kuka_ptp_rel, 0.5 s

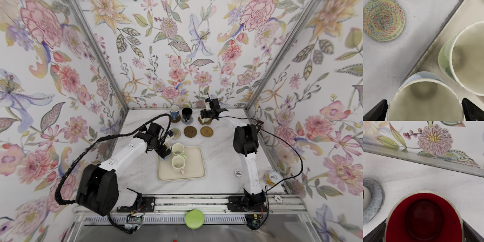R joints 15 139 117 -24 0 1, 618 -150 80, 67 16 -72, 23 -97 0, 84. L joints -19 84 57 -42 12 27, 293 169 97, 27 -32 -91, -75 -66 1, 94. Camera -62 60 793, 64 0 -77, 0 -100 0

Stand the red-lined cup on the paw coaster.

R: PTP_REL {A1 0.04, A2 -0.28, A3 -0.47, A4 0.26, A5 0.16, A6 0.15}
R: GRIP(95.4)
L: GRIP(59.9)
